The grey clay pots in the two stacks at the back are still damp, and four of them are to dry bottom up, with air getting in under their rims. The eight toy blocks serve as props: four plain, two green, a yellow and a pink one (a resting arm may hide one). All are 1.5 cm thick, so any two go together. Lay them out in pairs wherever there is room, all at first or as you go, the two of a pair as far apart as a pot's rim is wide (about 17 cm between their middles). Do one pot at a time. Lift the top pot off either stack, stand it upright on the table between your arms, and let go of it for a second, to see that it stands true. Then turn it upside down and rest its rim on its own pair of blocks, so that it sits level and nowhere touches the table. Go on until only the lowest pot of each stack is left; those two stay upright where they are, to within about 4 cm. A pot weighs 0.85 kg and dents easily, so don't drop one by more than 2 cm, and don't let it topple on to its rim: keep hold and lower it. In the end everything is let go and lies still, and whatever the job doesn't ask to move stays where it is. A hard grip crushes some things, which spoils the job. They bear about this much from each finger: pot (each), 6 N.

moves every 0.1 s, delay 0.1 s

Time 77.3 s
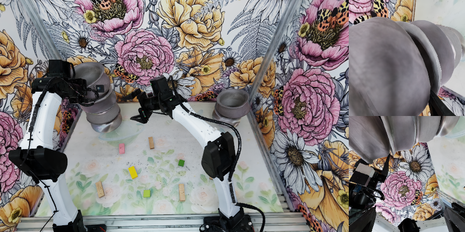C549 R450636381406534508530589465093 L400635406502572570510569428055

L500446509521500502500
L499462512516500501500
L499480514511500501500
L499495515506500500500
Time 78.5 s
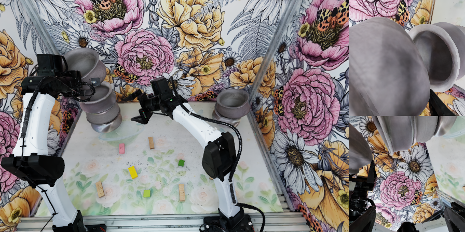C549 R453640380407537509531587461093 L401622405501561579508579439055

R570540503475521488500 L556489479501512507500
R570540501474521488500 L562485474505514504500
R568545497472521488500 L560479472509514502500
R568550496470521488500 L552486474512512500500
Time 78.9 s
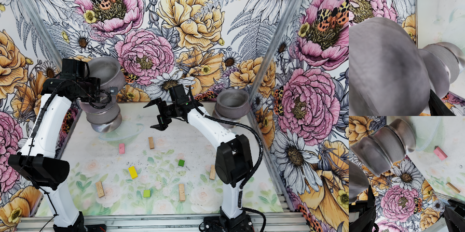C549 R474652382415550517529571436093 L421630401510568572493573432055

R568553494468521488500 L548492482515511499500
R569553493467520489500 L545505489516510498500
R569553490467520490500 L543516493514509498500
R568553488466520492500 L543523495513509498500
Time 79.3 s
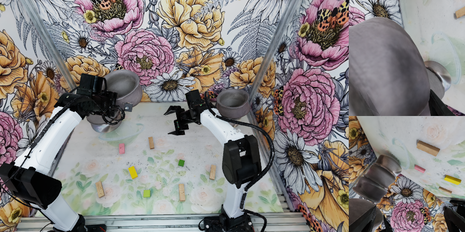C549 R496667383425563519518548414093 L439640390521569569482572433055

R568555486465520492500 L543524495512509498500
R566557485464519493500 L546521493512510497500
R566563485462519494500 L547517492512510497500
R544553483468513496500 L548514493512511497500
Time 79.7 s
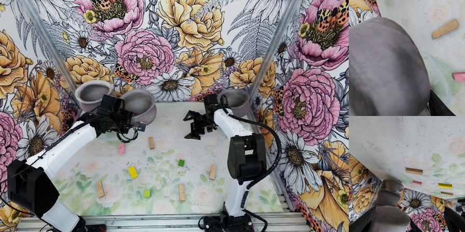C549 R519678384433572518500524403093 L453663383528574562472568432055

R522536481476507497500 L549514494511511496500
R504519482485502499500 L550516495510510497500
R497512483488500500500 L550523496508510497500
R497511485489500500500 L547531498505509498500
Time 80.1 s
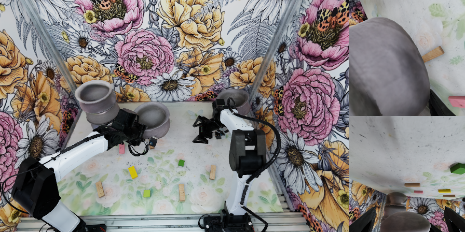C549 R528687383436576513491510401093 L468674375537573558463568437055

R498511485489500500500 L543538498503508500500
R498511487490500500500 L536539498501506501500
R499509490492500500500 L532536498501506501500
R500506494495500500500 L523531501502504501500
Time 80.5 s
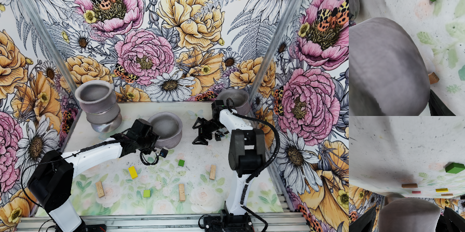C549 R528689380436577508491504400093 L481687370541575551454566440055

R500502497 L517528504502502500500
L509525505502500500500
L504525505501499501500
L500523504500499502500
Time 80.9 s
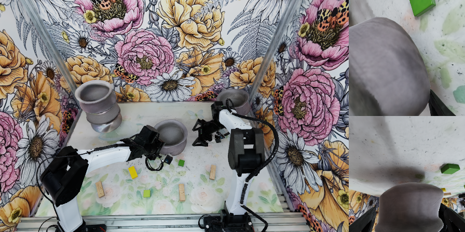C549 R528690379436577506491500400093 L486697368542577547450563441055

L498522502499499503500
L496519501498499503500
L496518499498499503500
L496514500499499503500
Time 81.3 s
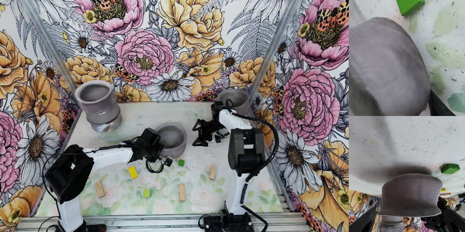C549 R528690379436577506491500400093 L486702367540579545449561439055

L497514500499499503500
L496514500499499503500
L496514500499499503500
L496514500499499503500
L496514500499499503500
L496513500499499503500
L496513499499499503500
L495512498498499503500
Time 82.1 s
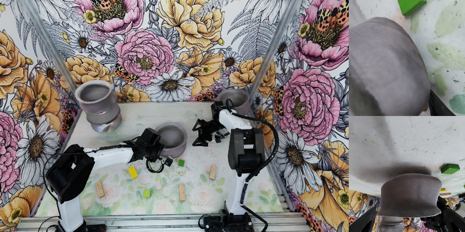C549 R528690379436577506491500400093 L486702368541579546449561440055

L495512498498499503500
L495511497498499503500
L495511497497499503500
L495511496497499503500
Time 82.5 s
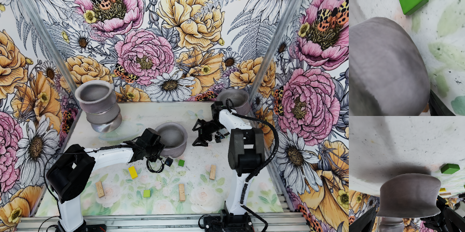C549 R528690379436577506491500400093 L486702368541578547449562440055

L495511496497499503500
L495511496497499503524
L495511496497499503524
L492515491494499505514
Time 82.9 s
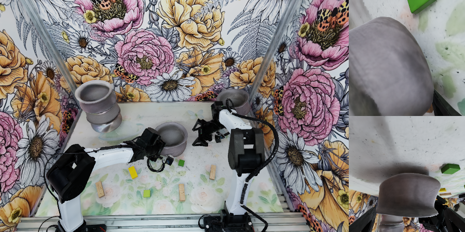C549 R528690379436577506491500400093 L488701370543575550451566443071

L489520486491500507500
L489518486491500506500
L489517486491500506500
L487501482492500505500
R499500500 L484485479493500504500
